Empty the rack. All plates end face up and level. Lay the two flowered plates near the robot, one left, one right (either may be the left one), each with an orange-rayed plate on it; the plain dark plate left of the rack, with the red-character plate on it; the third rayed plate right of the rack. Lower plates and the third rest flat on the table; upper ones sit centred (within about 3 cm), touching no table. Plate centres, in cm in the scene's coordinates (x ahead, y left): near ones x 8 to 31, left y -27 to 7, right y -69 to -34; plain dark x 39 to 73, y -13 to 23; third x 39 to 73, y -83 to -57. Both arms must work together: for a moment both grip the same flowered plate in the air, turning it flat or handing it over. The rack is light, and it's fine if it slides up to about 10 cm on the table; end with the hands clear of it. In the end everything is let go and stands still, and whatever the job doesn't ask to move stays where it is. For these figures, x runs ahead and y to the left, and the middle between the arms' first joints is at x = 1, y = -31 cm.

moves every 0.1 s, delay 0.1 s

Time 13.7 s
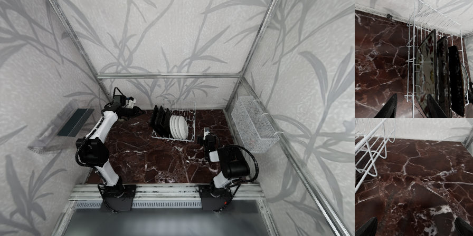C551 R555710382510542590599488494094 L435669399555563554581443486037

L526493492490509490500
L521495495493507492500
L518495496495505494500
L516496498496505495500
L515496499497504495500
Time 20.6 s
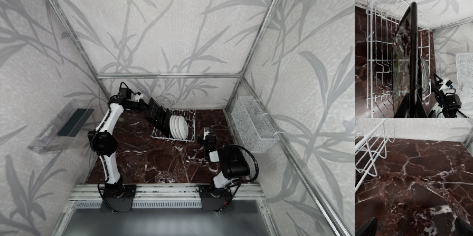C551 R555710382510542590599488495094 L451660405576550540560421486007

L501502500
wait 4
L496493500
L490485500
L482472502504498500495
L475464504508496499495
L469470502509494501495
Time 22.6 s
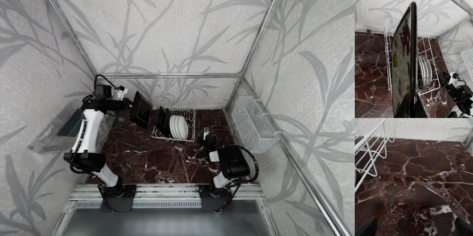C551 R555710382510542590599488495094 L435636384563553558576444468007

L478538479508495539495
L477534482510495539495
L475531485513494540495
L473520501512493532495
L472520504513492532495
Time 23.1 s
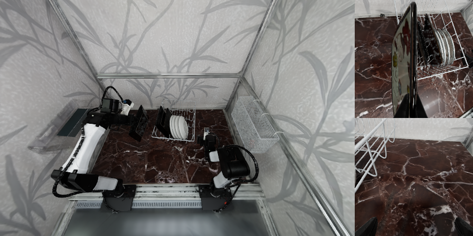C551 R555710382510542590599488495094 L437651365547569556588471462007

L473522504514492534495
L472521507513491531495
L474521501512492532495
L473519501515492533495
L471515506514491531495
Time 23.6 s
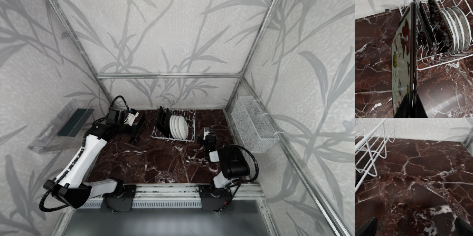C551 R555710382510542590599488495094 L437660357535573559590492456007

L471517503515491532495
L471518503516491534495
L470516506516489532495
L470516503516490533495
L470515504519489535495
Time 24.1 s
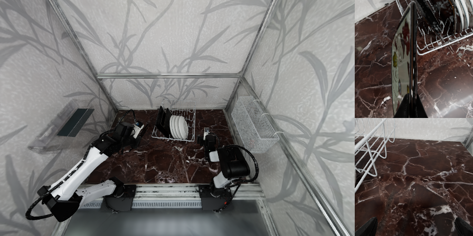C551 R555710382510542590599488495094 L439671347525575561585513449007

L468510508519488533495
L468512506519488534495
L468512505521488535495
L466507509522487533495
L466509505523488534495
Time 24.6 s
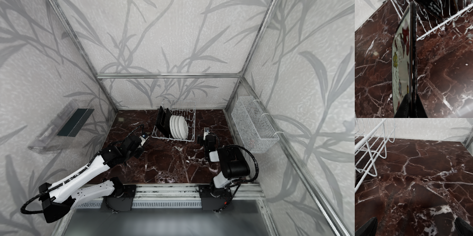C551 R555710382510542590599488495094 L440682338516574565575534443007

L466509505526488535495
L465503509526487533495
L466505508526488534495
L467505508530489536495
L465499512529489534495
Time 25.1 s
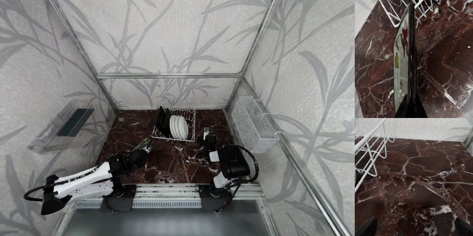C551 R555710382510542590599488495094 L441693331509572569564549441007

L468503510530492536495
L469502511534494536495
L469495513534494536495
L472498512534496535495
L476499512535498532495
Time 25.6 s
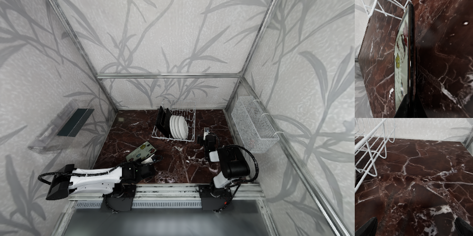C551 R555710382510542590599488495094 L442706326501567574549564441007

L475496513534499531495
L476497513532500528495
L478496515530500522495
L477501515527500522495
L477503514523499520495
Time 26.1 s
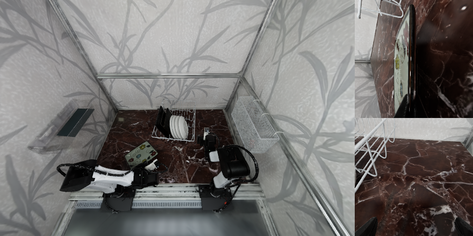C551 R555710382510542590599488495094 L442714325495557582538577449007

L477497513520498517495
L477498512517498517495
L476500510515499516495
L475503510514499516495
L476501509514498515495
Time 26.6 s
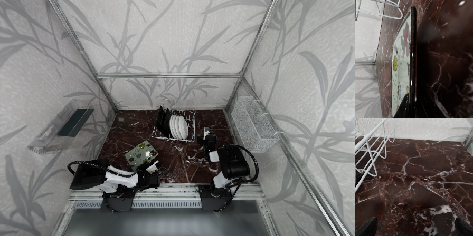C551 R555710382510542590599488495094 L442718327494551586535582454007

L477502508512497514494
L477503507511497513495
L477504507510497512495
L477506506509497512495
L477508506509497511494
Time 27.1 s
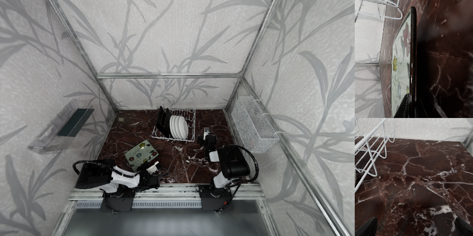C551 R555710382510542590599488495094 L442720327494548587531584456007

L477506506509496510495
L477504505508496510494
L478503504507496509494
L478502504507496509494
L478502504506496509494
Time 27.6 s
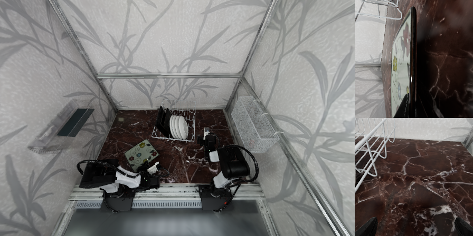C551 R555710382510542590599488495094 L442721328493546589529586458007

L478502504506496509494
L478501504506496508494
L480500503505496507494
L484498502504497506494
L491497501503499505494
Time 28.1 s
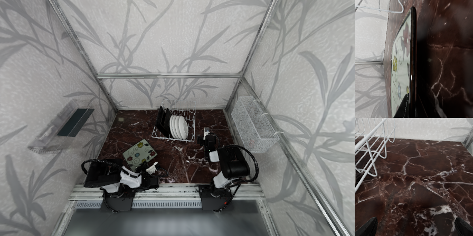C551 R555710382510542590599488495094 L438723329489543590528588461007

L494496501502500505494
L496496501502500504494
L497496501502501504494
L499496501502501504494
L499496501502501504494
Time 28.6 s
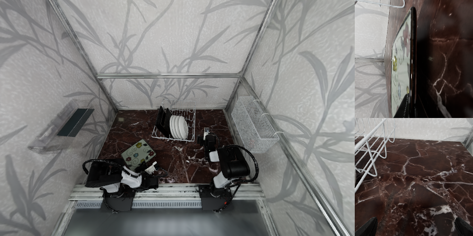C551 R555710382510542590599488495094 L436723328487543590528588462007

L499496501502501504494
L500496501501501504494
L500496501501502504494
L501497501501502503494
L501497501501501503494
L500497501501501503494
L500497501502501503494
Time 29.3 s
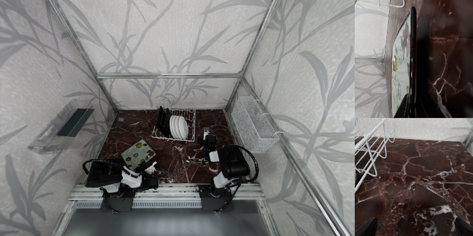C551 R555710382510542590599488495094 L436723328487543590528588462007

L501497501502501503494
L501497501501501502514
L501497501501501502510
L501497501501501501522
L501498501501500500513
L501498501501500499524
L501498501500500498517
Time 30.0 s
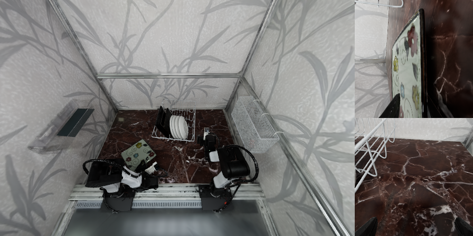C551 R555710382510542590599488495094 L436723328487543590524589461034

L502498498500500498509
L503501493
L503503489
L503503487
L501503486
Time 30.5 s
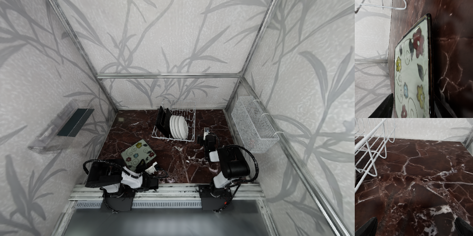C551 R555710382510542590599488495094 L437721328487541590524590463046

L498504485497498499500
L496505484497498501500
L495506483496498501500
L494502482496497501500
L492498482495496500500
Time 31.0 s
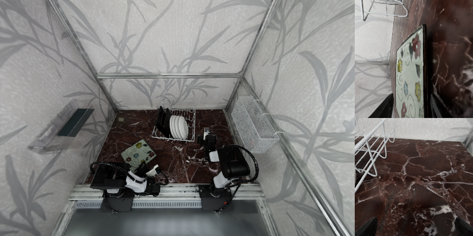C551 R555710382510542590599488495094 L440719323490538592524590465046

L491492481494495501500
L489488481494495502500
L491479488491492498500
L493471495488489493500
L495469504485486488500
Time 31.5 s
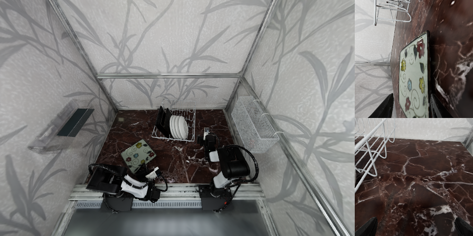C551 R555710382510542590599488495094 L443713319493540591528589464046

L496473510482486488500
L496481513481488489500
L500485514479490488500
L505488515478492486500
L510489517478493483500
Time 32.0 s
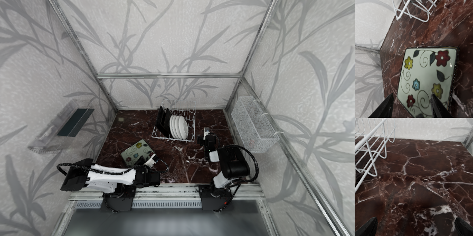C551 R555710382510542590599488495094 L442698326487554583556574461046

L514489519478495480495
L517490520479497478495
L520489523480499475500
L524487524481500473500
L526485527482501470500
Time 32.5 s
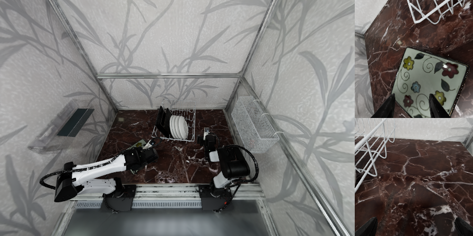C551 R555710382510542590599488495094 L440691337487570570576553461042

L529483529483502468500
L530484531484503468500
L532485532484504468500
L533483533485505466495
L532481534487505465495
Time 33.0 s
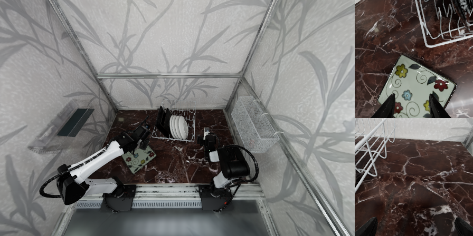C551 R555710382510542590599488495094 L440684351502582557591522465041

L531480534488505465500
L532479533488505465500
L532478534488505465500
L531477534489505464500
L530477534489504463500
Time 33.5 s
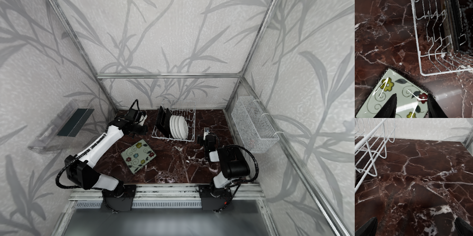C551 R555710382510542590599488495094 L442677367525585546595487472038

L531477533489504463500
L532477534489504463500
L533478534490504463500
L531481522493504470500
L531484518494505472500
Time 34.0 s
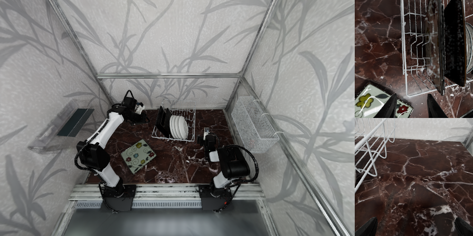C551 R555710382510542590599488495094 L445673383548579538588455481038

L532484515495505474500
L530483519496504475500
L527485518496504478500
L526487514498505480500
L525487510499505482500
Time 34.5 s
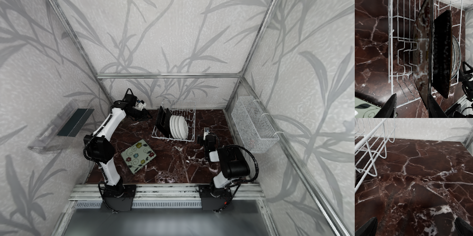C551 R555710382510542590599488495094 L450672390560572534579440487038

L524489508499505484500
L523488510501505484500
L524488511501505485500
L524489510502505485500
L523487511503505486500
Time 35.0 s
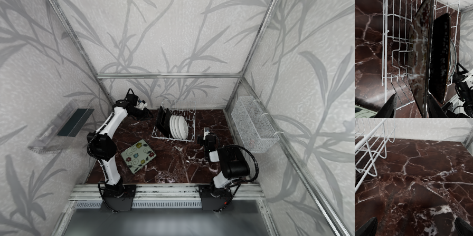C551 R555710382510542590599488495094 L453674391564570531576435491038

L522486508503506486500
L521485507504506487500
L520484506504506487500
L520484505504506488500
L519484505504506488500
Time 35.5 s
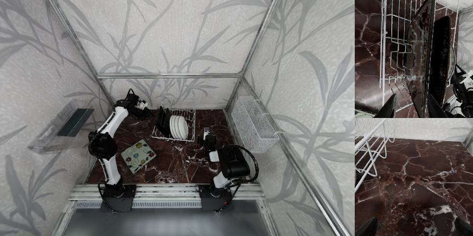C551 R555710382510542590599488495094 L453674393565570531574434493038

L519484505504506488500
L518487504504506489500
L515489501503505491500
L511491499502504493500
L507494498500503495500
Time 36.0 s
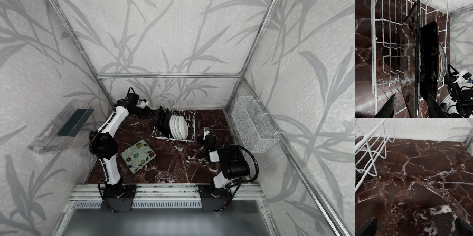C551 R555710382510542590599488495094 L456671395570564532569429488038

L505497497499502497500
L503499498
hold
hold
hold
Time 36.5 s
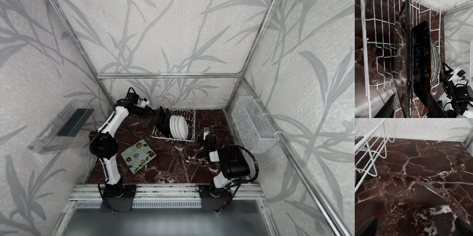C551 R555710382510542590599488495094 L458670395574561530566426486038

L499502499
L499502499
L499502498
L499502498
L499502499
L499502499
L499501499
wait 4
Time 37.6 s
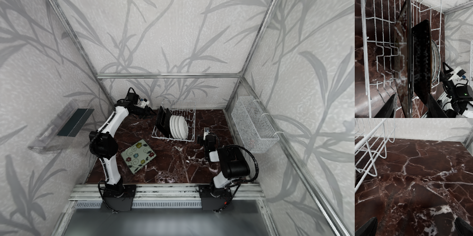C551 R555710382510542590599488495094 L458670394574561529566426487038

L504506504
L509513507
L516519510
L520524514
L520526514
L519526514
L511518511
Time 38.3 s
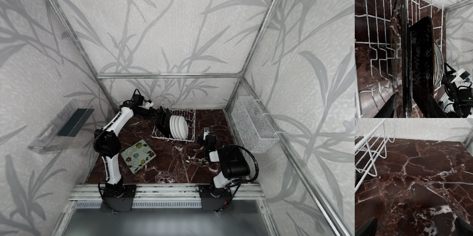C551 R555710382510542590599488495094 L465676396574561527566426486038

L504511509502497500500
L499505507502498500500
L498504506
L498503505
L498503505
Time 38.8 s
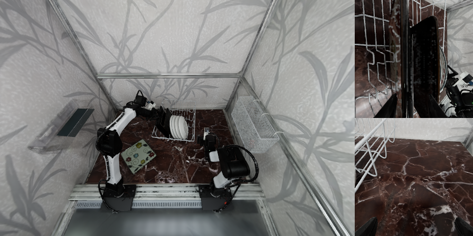C551 R555710382510542590599488495094 L468679398574561528566426486038

L498504504501498501463
L498504502500499501463
L498503501500499500484
L499501500500500500495
L500501500500500500495
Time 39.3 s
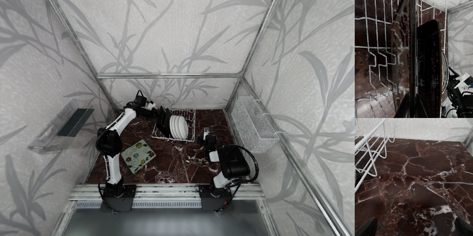C551 R555710382510542590599488495094 L467680399573561529567427486007

L500501500500500500495
L498492500500500498495
L497484500501500496495
L495473500501500494495
L493462500502500492495
L491451500501500491495
L492440499502501490495
L493434500505502490495
L494431499507502490495
L497439498507503490495
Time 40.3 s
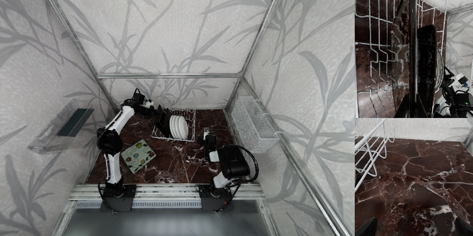C551 R555710382510542590599488495094 L464675399573562528566425492007

L500449497507503490495
L502457496507504491495
L503461497507504491495
L503460497508504491495
L504459498508504491495
